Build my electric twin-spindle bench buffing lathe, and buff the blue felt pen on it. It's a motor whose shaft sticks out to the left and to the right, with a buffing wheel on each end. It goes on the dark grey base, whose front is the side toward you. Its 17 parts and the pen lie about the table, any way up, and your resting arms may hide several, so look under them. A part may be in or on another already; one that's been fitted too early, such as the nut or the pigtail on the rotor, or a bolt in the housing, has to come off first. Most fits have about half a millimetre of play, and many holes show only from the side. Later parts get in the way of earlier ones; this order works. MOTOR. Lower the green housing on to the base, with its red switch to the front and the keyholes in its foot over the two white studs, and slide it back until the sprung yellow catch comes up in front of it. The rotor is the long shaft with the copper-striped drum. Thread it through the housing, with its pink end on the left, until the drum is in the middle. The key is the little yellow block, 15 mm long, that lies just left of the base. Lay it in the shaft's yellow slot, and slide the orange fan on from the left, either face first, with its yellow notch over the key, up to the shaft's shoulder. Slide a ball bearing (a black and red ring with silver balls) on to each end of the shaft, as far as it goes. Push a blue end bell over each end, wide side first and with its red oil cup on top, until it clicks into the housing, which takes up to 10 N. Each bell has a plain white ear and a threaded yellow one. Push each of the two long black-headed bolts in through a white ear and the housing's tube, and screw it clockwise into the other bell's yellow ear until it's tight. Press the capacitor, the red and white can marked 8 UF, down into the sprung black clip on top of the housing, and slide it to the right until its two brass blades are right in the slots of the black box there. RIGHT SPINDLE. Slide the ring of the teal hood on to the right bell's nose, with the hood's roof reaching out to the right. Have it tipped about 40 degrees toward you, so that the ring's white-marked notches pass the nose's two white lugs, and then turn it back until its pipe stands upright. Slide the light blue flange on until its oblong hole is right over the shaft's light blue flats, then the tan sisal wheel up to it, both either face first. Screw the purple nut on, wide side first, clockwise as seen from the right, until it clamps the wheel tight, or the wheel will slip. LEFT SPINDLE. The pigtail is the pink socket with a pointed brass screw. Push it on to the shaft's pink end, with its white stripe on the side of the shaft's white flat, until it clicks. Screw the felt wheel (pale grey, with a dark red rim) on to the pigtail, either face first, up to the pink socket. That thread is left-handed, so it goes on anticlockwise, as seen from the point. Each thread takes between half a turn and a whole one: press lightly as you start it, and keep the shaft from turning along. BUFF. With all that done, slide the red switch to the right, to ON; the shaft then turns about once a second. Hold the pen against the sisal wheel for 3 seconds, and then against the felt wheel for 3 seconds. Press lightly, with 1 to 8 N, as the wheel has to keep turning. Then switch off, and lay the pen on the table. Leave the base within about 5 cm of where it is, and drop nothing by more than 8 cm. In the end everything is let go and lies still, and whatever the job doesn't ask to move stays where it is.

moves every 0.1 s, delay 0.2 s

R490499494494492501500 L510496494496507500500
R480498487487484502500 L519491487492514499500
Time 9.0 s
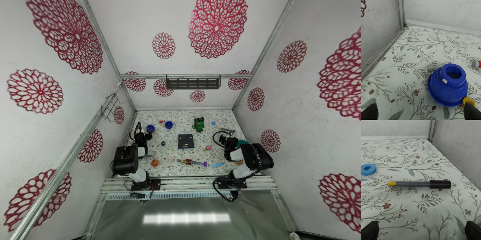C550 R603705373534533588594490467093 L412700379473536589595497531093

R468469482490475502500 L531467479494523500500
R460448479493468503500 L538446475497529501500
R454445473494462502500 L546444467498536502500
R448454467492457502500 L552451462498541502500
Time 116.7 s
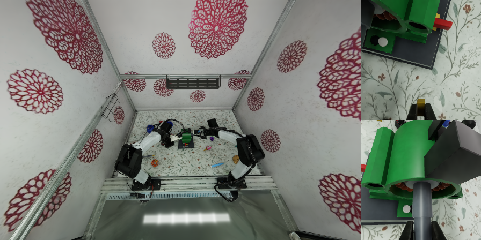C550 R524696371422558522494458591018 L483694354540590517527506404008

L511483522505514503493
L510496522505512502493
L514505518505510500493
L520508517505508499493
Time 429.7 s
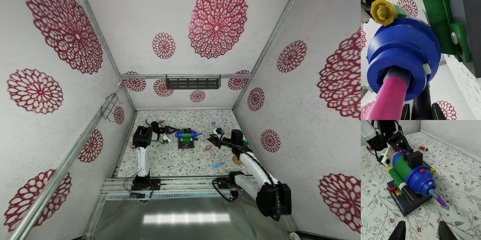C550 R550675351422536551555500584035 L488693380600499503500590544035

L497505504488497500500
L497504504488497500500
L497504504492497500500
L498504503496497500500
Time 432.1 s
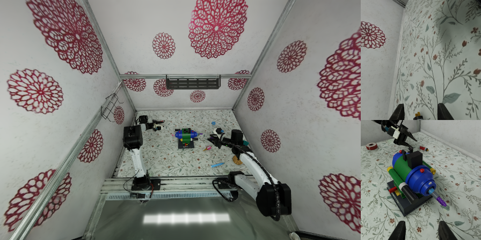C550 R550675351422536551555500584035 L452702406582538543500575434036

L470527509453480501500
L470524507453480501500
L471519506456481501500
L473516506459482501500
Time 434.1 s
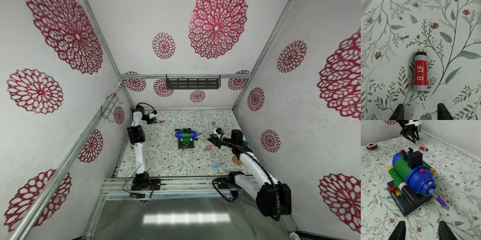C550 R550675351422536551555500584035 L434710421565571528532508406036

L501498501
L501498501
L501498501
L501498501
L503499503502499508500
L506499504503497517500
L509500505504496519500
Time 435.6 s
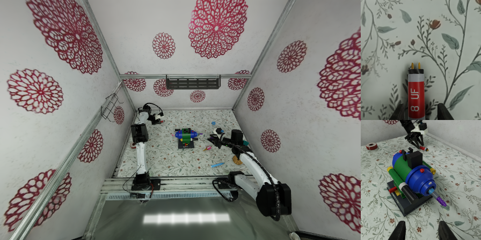C550 R550675351422536551555500584035 L442716423553580530530516406036

L499509504500498503500
L499509504500498503500
L499509504500498503500
L499508503
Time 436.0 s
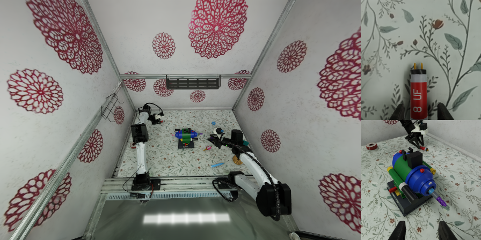C550 R550675351422536551555500584035 L442717424552580531530517406036

L499507501
L499504500
hold
hold
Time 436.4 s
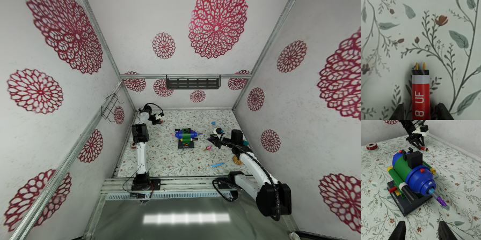C550 R550675351422536551555500584035 L442719424550581531531517406036

hold
hold
hold
L500499500500500499464
L500499500500500499464
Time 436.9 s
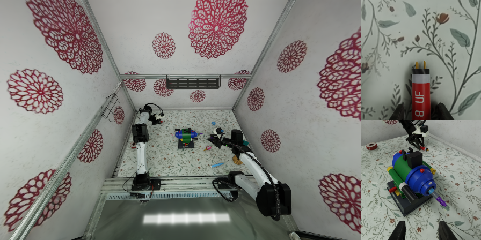C550 R550675351422536551555500584035 L442719424549581531531517407036

L500499500500500499482
L500499500500500499482
L500499500500500499482
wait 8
L503487499
L504475497
L512464493500501500490
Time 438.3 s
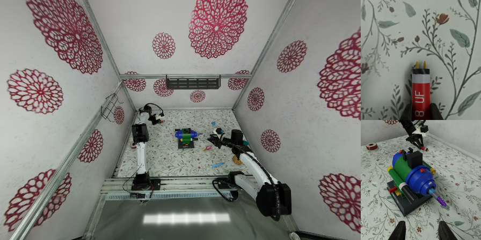C550 R550675351422536551555500584035 L442719424550581531531517406019

L520454491
L538443483502503501490
L551429477504505501490
L558421467505506501490
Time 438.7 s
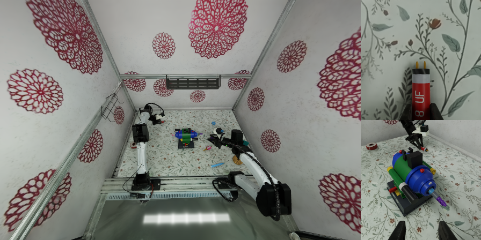C550 R550675351422536551555500584035 L447716421551582527530512406019

L557422463505506502490
L552430456503505502490
L547438452502504502490
L543445445501504503490
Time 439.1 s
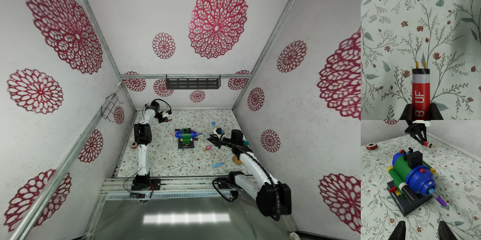C550 R550675351422536551555500584035 L469696411555580524521515403019

L540447441502504503490
L536448437503505503490
L533449435504505502490
L526454439505504502490
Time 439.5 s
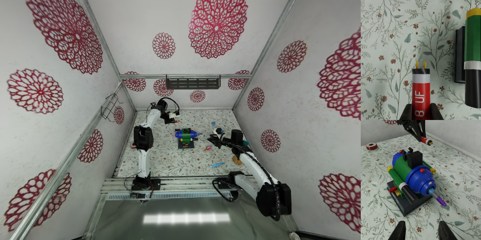C550 R550675351422536551555500584035 L486683393557581517512513402019

L520461445505503502490
L513475460505501502490
L508487472505500502490
L502504483504499503490
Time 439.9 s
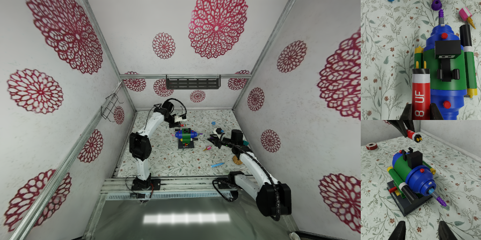C550 R550675351422536551555500584035 L497671374559580514504515401019

L499513492504499503490
L497506499506498502490
L497496504508498501490
L495495502506498502490
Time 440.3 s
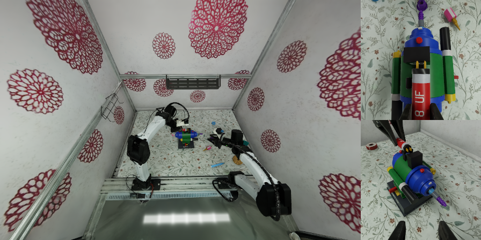C550 R550675351422536551555500584035 L498676368558580512503512401019

L494494501505498503490
L494493500505498503490
L494493500505498503490
L495493499504499502490
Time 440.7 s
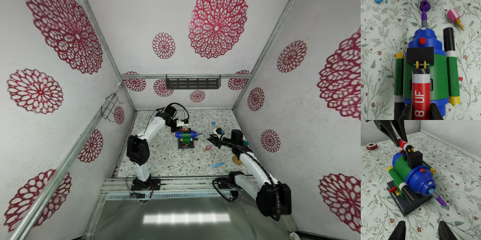C550 R550675351422536551555500584035 L498677369558580513504514401019

L497493499503499501490
L499495500
L500498500
hold
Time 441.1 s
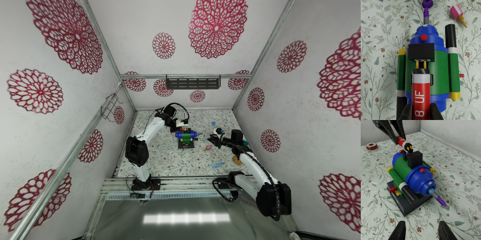C550 R550675351422536551555500584035 L497675369556581517505517402019

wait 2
L501503501
L502506503501500499490
L502509503
L503509504
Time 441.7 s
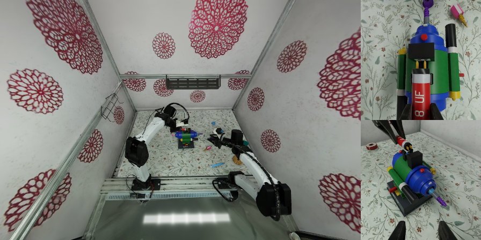C550 R550675351422536551555500584035 L497676368556581516505516401019

L502511502
L501514501
L501518501
L501522500497500501490
